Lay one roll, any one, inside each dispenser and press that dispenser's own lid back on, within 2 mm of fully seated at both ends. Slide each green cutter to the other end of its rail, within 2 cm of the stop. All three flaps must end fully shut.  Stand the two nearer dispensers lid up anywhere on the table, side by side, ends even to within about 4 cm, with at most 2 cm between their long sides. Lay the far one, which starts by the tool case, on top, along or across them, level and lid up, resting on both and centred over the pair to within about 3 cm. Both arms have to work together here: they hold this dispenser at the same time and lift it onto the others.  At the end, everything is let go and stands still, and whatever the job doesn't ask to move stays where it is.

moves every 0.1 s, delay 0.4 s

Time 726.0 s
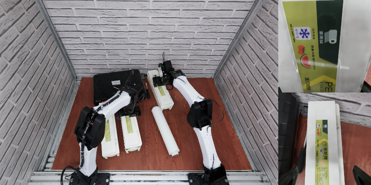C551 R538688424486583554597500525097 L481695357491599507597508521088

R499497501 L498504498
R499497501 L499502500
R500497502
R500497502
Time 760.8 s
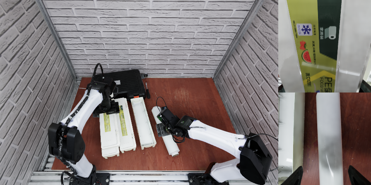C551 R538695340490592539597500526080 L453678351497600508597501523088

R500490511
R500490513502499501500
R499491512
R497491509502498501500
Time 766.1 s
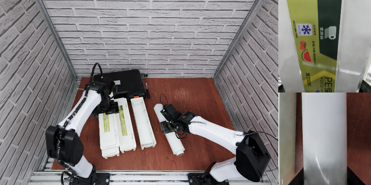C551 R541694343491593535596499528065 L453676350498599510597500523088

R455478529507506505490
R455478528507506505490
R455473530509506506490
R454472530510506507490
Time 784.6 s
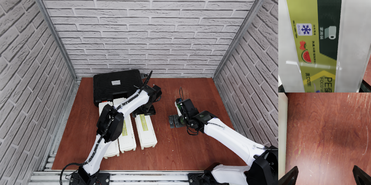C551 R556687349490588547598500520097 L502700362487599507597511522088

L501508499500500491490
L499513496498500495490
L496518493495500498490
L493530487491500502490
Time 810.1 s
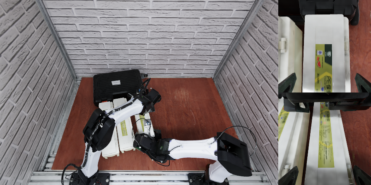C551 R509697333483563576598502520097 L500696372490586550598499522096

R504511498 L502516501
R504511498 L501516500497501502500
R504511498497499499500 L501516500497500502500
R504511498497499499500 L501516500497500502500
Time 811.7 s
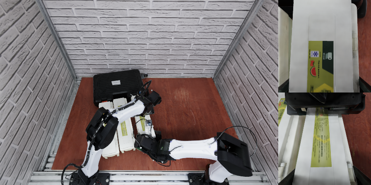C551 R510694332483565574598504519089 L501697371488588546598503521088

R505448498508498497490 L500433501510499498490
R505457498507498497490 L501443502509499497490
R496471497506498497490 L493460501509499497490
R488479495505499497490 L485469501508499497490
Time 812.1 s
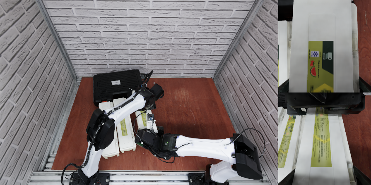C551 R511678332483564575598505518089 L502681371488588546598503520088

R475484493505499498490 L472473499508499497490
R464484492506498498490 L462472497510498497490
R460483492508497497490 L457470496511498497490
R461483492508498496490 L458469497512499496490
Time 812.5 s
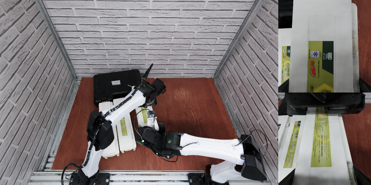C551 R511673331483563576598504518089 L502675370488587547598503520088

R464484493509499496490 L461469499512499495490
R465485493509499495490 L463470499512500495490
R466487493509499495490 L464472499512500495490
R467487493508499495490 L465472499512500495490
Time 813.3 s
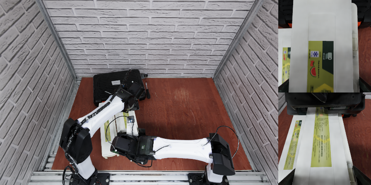C551 R484675325480563575598507521089 L474677363484587546597505523088

R486488497506499496490 L485475503509501496490
R490488498506499495490 L488476504509501496490
R491489498506499495490 L490477504509501495490
R492489498505499495490 L492477504509501495490
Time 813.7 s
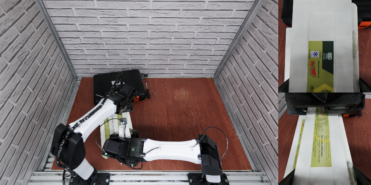C551 R477676324480563575598506521089 L467678362485587546597505523088

R494488498505499495490 L494477503509501496490
R495488498505499496490 L494477503508501496490
R494489498505499496490 L493478503508500497490
R493489498505499497490 L492479503508500497490
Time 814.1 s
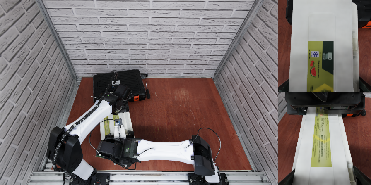C551 R473676323480563575598506521089 L463679362485588546597504523088

R494489498505499497490 L493480503508500497490
R496489498505498497490 L495480502508499497490
R499489498504499497490 L498479502508499497490
R499488498504499497490 L498479503508499497490
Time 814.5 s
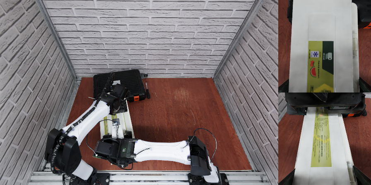C551 R471676323481564575598505520089 L461679362486588546597503523088

R499488498504499497490 L498479503508499497490
R500489498504498497490 L498479503508499498490
R500489499504498498490 L499480503507500498490
R501491500504499498490 L500482505507499498490
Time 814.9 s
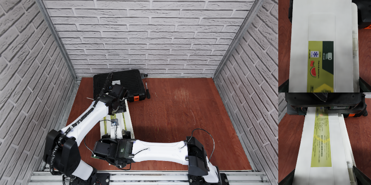C551 R470676323482564575598505520089 L460679362487588546597503522088

R502494501 L500487506505500499490
R502496501 L501491506504500499490
R502498501 L501493506503500500490
R501498501 L502494506503500500490
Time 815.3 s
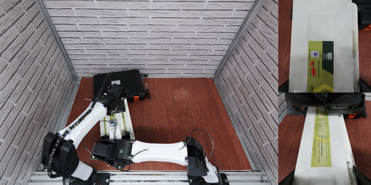C551 R470675322482562576598502522089 L459676361487587548597501524088

R502498501 L502494506503500500490
R501498501 L501494506503500500490
R501498501 L501494505
R501498500 L501495505
L500496504
L500498503
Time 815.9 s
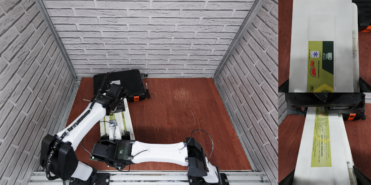C551 R470674322482561577598502522089 L459675361488586549597500524088

L500498502
R500500498 L500499502
R500500498 L499499502
R500500498 L499499502
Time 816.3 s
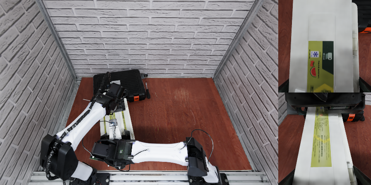C551 R470673323482560578598501521089 L460674362488586551597499524088

R499500498 L500499502
L500499502
L500499502
L499499502
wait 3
R499503500497500502490 L500504503499500500490
R499506501496500502490 L500508503
R500506502496500502490 L500510503498500501490
R501509502496500502490 L502512503
R501511502497500501490 L502514503
R501511501 L502514503
R501512500 L502515502
R501514500 L501518501
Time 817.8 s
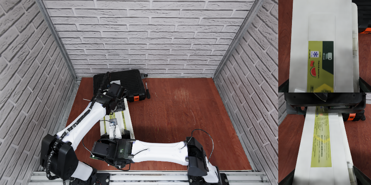C551 R470674323482562576598502522089 L459675362487586550597500524088

R502515499 L501519500497501499490
R502514499 L501519499497501499490
R502512498 L502516498496501499490
R502511498 L503516497496501499490
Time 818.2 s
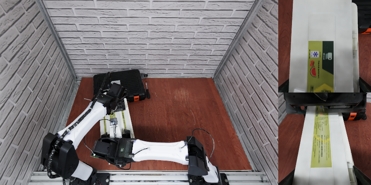C551 R470675324481562576598503522089 L459675363487585551597501524088

R502511498 L503515497496501499490
R502511498 L502515497496501499490
R502510497 L502515497497501499490
R502510498 L502515497497501499490
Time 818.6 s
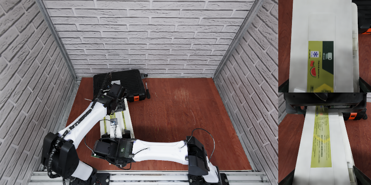C551 R470676324481562576597503522089 L459676363486585551597501524088

R502508498 L502513497497501499490
R501505498 L502510498497501499490
R501502499 L502506499
R501502499 L502505499
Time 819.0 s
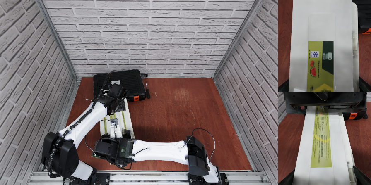C551 R470677324481562576597503522089 L459677363486585550597502524088

R501502499 L502505499
L502505499
L502505499
L502505499
L502504499
L502504499
L501503499
L501502499
hold
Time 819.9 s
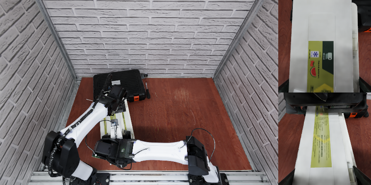C551 R470678324481563575597503522089 L460679362486586549597502524088

hold
R499501499500500500514 L500501498499501500514
R500502499500500499510 L499502498499501500510
R501495499500500498508 L499494496498500500508
R502484506502502498500 L496491486493499502500
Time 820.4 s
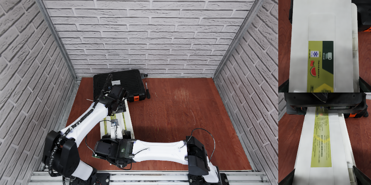C551 R470678324481563575597503522089 L460679362487586549597501524088

R503472511503502498500 L496482482491499502500
R501463511504502499500 L495475481491499502500
R501463511504502499500 L492476477490499503500
R501465511504502498500 L489481472488499504500
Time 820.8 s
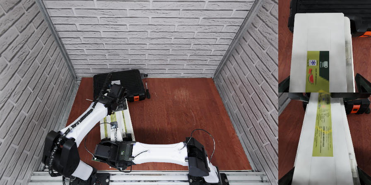C551 R471679320482566573597501524097 L461677366489583554597499522097

R511474511504503498500 L477491461488499504500
R521484512504503497500 L467497454490499504500
R533492511504503496500 L460503448491499504500
R536485511505502499500 L463506449492499504500
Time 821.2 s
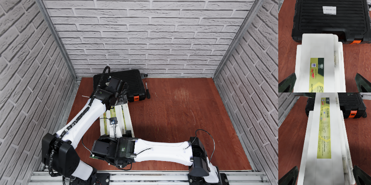C551 R470666320479566573597505524097 L462663369491580560598495521097

R530477512505502504500 L472511455490499504500
R522476513506502506500 L481515463489499504500
R516481514505502505500 L486518469488499503500
R513486514505502503500 L488519471487499503500
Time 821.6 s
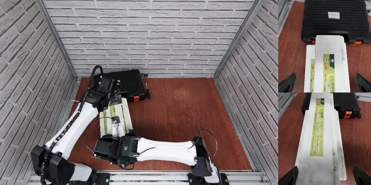C551 R479667320485568572597497523097 L453657362490576564597494522097

R510487514505502502500 L488518472488498502500
R509486513505502502500 L489517472488498502500
R507486513505502502500 L491517472488498501500
R508486513505502502500 L493517473488498501500
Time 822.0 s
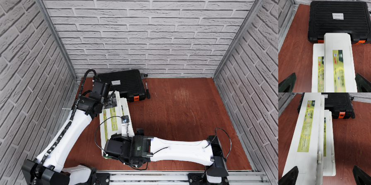C551 R486664319482567572597500523097 L449657359489575565598496521097

R509486514505502502500 L493518474488498501500
R510486514505502502500 L493518474487498501500
R507486514505502502500 L494518474488498501500
R504486514505502502500 L494517474488498501500
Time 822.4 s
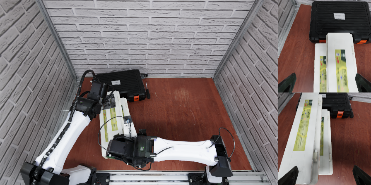C551 R488664319483567572597500523097 L448656359489575565598496521097

R502487514505502502500 L494517475488498502500
R502488514505502502500 L495515478489498502500
R502488514505502502500 L496514482490499502500
R502488514505502502500 L496511485492499502500
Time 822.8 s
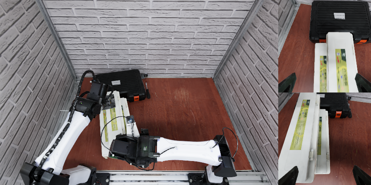C551 R490663319483567572597500523097 L448657358489576564598496521097

R502488512505501502500 L497508489494500502500
R501490508504501501500 L498505493496500501500
R500493505504501500500 L499503496
R500497503
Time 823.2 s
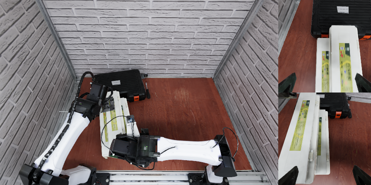C551 R490663320483567573597501523097 L447659354488580559597498523097

R499498502
hold
L500499502
L500499502
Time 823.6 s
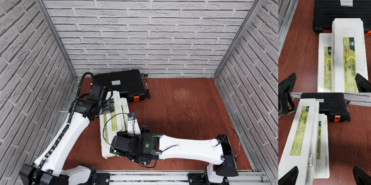C551 R491661322482564575598501522097 L446661352487582556597499523097

L500499502
L501499502
R499502500 L501499502
R500503499 L500499502
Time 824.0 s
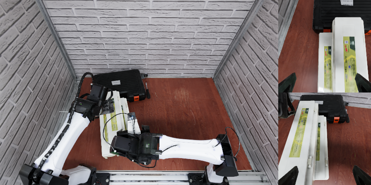C551 R491660322483563576598501522097 L446661352487582556597499523097

R500504499 L500499502
R500504500
R500504500
R500503500
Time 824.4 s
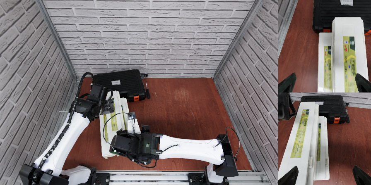C551 R490659322482563576598501522097 L446661352487582556597499523097

R500502499
hold
hold
hold
hold
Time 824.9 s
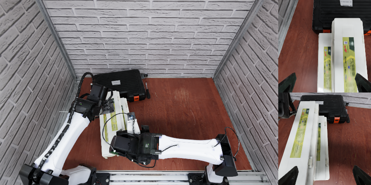C551 R490660322483563576598501522097 L446661352487581557597499523097

hold
hold
hold
hold
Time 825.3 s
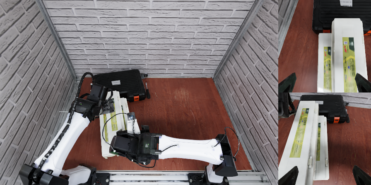C551 R490660322483563576598500522097 L446661352487581557597499523097

done
